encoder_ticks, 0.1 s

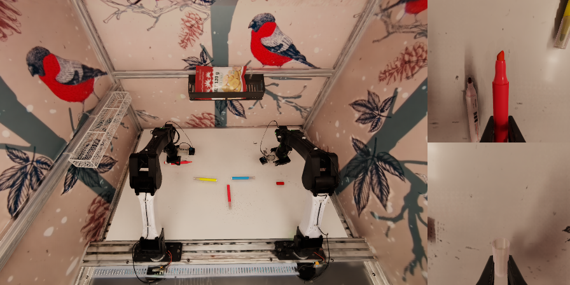R joints 2 121 97 -63 0 -104, 416 -293 50, 4 -1 -100, 96 27 3, 14. L joints -2 125 104 -68 11 83, 422 261 61, -1 -17 -99, -100 -9 2, 14. Camera -118 64 881, 64 0 -77, -1 -100 0
2068,3428,3150,1336,2052,865,14,2029,3468,3230,1275,2169,2992,14

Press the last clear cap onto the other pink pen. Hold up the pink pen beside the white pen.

2093,3347,3079,1408,2026,882,0,1978,3425,3199,1290,2165,2870,0
